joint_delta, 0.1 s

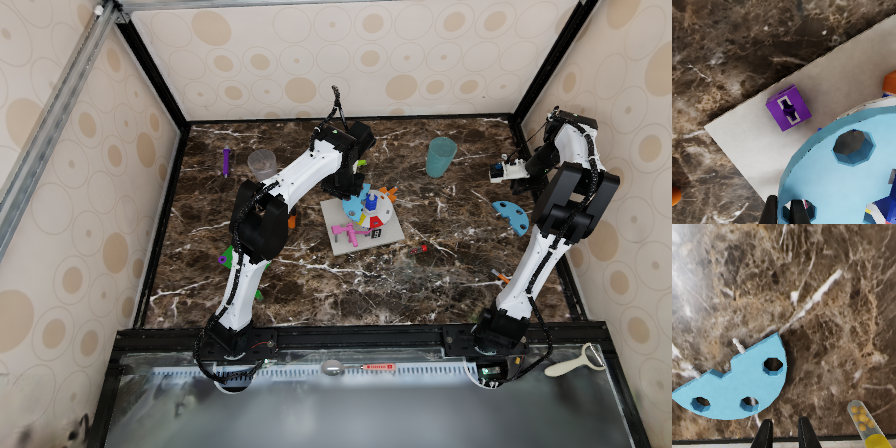R joints -23 129 112 -75 -7 -112, 400 -457 76, 1 13 -99, 100 -3 0, 17. L joints -36 128 116 -71 -1 -19, 373 28 103, 11 -6 -99, -31 -95 2, 8. Camera -150 43 923, 47 1 -88, -2 -100 -2

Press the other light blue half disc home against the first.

R500500500500500500499 L497498521477486491492
